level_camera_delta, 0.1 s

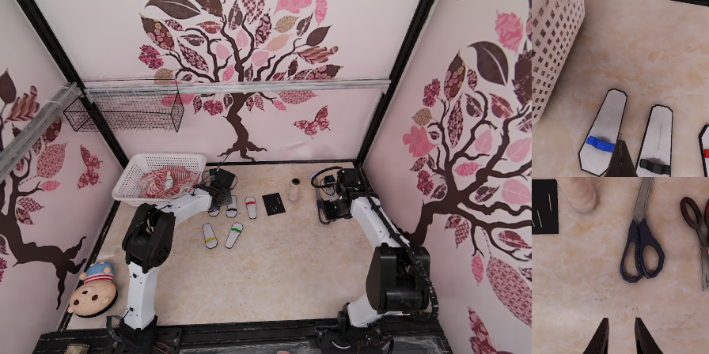R 233 756 495, -9 91 41, 97 0 23, 26. L -198 829 611, -16 80 58, 97 1 24, 0. Camera 894, 0 75 66, 100 0 0

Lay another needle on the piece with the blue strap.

R500500500500500500501 L492511507500502499500
